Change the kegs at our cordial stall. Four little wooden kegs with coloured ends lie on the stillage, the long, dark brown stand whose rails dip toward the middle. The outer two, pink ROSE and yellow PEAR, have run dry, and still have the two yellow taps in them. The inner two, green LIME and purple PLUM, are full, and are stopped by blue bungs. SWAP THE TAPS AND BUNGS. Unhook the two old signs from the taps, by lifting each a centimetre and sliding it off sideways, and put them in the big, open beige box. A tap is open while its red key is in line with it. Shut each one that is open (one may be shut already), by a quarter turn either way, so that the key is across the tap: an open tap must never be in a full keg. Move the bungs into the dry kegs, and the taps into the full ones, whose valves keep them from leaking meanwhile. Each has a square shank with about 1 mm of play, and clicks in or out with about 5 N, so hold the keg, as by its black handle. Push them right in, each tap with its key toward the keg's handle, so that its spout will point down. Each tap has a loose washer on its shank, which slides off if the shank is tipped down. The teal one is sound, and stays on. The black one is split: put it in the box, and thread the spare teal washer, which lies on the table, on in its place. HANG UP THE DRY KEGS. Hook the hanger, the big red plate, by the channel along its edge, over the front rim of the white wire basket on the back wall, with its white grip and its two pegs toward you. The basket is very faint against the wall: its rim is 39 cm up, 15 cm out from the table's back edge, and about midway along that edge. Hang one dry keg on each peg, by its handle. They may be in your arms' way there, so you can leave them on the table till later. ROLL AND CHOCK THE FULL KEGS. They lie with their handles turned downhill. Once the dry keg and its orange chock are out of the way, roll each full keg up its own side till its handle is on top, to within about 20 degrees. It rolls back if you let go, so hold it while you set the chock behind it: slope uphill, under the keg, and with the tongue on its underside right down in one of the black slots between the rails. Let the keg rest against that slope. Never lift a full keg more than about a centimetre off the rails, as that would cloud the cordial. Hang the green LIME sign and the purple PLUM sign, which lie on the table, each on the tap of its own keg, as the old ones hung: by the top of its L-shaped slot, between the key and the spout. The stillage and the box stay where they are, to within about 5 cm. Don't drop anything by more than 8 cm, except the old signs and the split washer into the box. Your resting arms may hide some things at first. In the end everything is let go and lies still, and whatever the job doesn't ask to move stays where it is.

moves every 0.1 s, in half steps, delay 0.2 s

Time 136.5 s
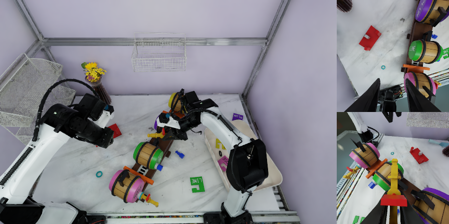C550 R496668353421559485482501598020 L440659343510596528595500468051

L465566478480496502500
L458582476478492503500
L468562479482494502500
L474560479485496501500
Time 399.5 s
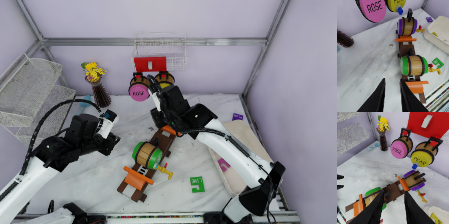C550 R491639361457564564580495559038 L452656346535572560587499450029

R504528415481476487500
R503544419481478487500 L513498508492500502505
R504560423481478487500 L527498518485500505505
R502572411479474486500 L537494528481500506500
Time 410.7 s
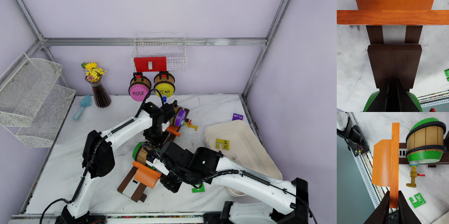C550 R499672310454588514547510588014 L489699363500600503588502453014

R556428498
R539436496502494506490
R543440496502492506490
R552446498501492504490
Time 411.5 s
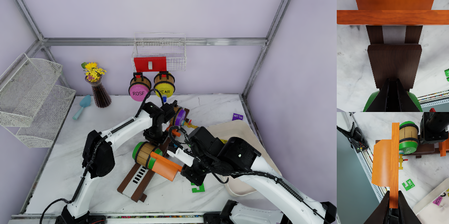C550 R518657311455588516550510586014 L489699363500600503588502453014

R545460546521482512490
R538480551520480510490
R536496551519476506490
R522500541516476505490
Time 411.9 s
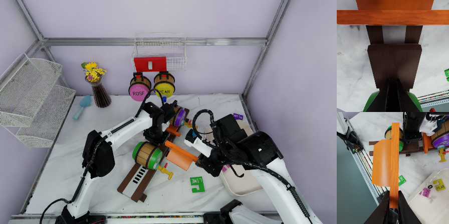C550 R531652319454586524554506584014 L489699363500600503588502453014

R515528527506478504490
R514548517495480504490
R518562517489484504490
R510538518496488506490
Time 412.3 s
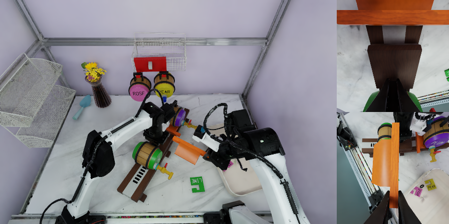C550 R537656324455586524551503586014 L489699363500600503588502453014

R499540523498488507490 L499492498507500496500
R492546532501488510490 L498486494513500494500
R494564540499492509490 L496478493518500490500
R493544538501494510490 L498474492516502491500
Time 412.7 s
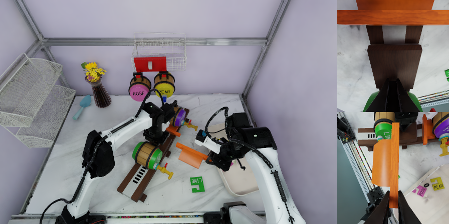C550 R541666325456588516548509587014 L489699363500600504588502453014

R488538546508494510490 L497468490516502491500
R486540555510494511490 L496464487520502491500
R484558560508496510490 L495458485523500488500
R485542551508496510490 L495462485518500492500
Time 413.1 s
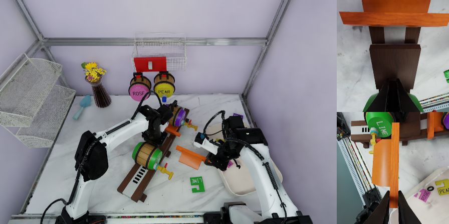C550 R541676328456589512547512587014 L489698362505599510589500453014

R484542554511498509490 L494462483518500492500
R481544557511498509490 L494462483520502491500
R478562560508498510490 L494458481524502490500
R481544550507498508490 L494462483518502492500
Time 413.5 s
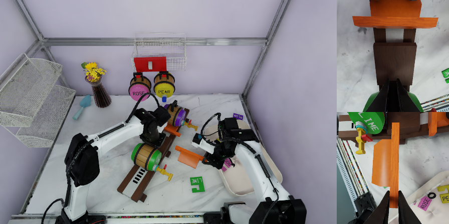C550 R541687335455589512547512588014 L488695361510598520589500454014

R481516540509498510490 L493460479522500491500
R484492528511498509490 L492456475527500487500
R485490520507498508490 L488450470532500483500
R487492513503498510490 L487446466534500482500
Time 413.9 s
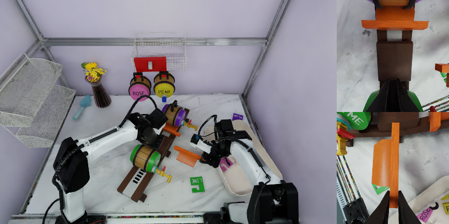C550 R540694339455589512547511588014 L487692359514595527589500454014

R486492509502498508490 L487448466534500482500
R488492508502498508490 L488452470536500482500
R491492505502498506490 L488456468536500482500
R493494504 L488456468536500482500
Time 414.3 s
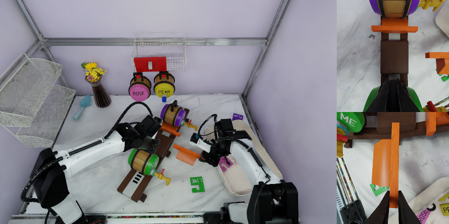C550 R539693340454588514546510588014 L485686354521589541589500454014

R497494503 L487458466536500482500
R499494504 L486458465536502482500
R499494504 L486460465536502480500
R501496504 L486460463537500479500
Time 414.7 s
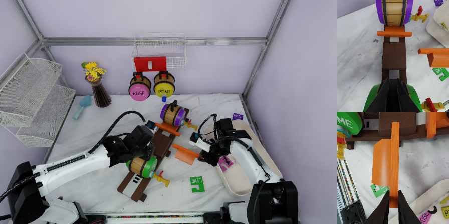C550 R538693340452587514546511588014 L481680348529577557589501455014

L486462463537500479500
L484464463538500481500
L486464463537500479500
L485466461537500479500
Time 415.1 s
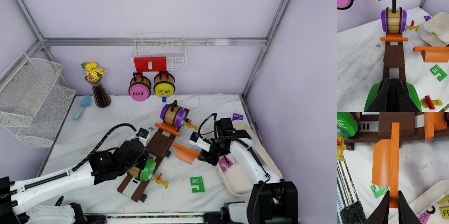C550 R538692341452586514546511588014 L479677343534566567589501455014

L483466459537500479500
L483468459537500479500
L482470458537500479500
L482470458537500479500
